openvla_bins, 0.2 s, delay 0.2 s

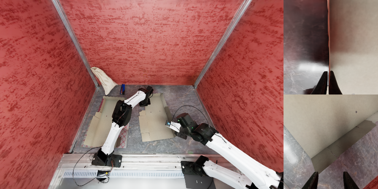R 250 238 663, -9 24 97, 37 -89 26, 40. L 25 106 913, 0 48 88, 99 -12 6, 2. Camera 800, 1 -63 -77

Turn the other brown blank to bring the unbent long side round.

128 128 128 128 128 128 117 128 128 127 128 128 127 0
